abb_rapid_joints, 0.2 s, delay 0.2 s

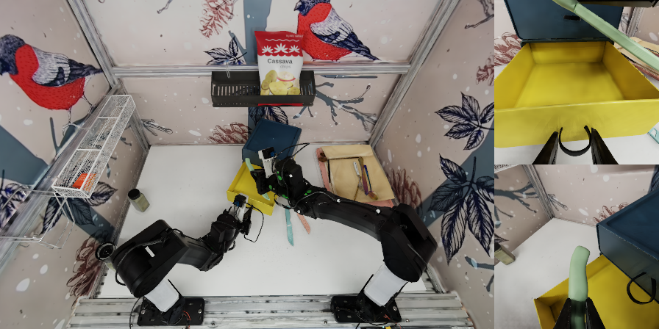R joints 42 97 65 10 1 15, 390 35 222, 70 60 -37, 56 -80 -24, 16. L joints -43 91 20 56 -15 -4, 313 65 116, 85 -45 -27, -47 -88 0, 29. Camera -125 66 884, 64 0 -77, -1 -100 0
T_ROB_R: MoveAbsJ [42.4,97.0,65.2,10.2,1.4,14.7], vmax, fine, tool0;
T_ROB_R: g_MoveTo 15.6;
T_ROB_L: MoveAbsJ [-43.2,91.3,20.3,56.1,-14.6,-4.0], vmax, fine, tool0;
T_ROB_L: g_MoveTo 29.5;

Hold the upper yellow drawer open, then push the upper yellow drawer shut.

T_ROB_R: MoveAbsJ [42.9,98.3,65.5,11.6,2.0,15.0], vmax, fine, tool0;
T_ROB_R: g_MoveTo 0.0;
T_ROB_L: MoveAbsJ [-43.5,89.7,19.7,54.4,-14.8,-4.3], vmax, fine, tool0;
T_ROB_L: g_MoveTo 12.5;
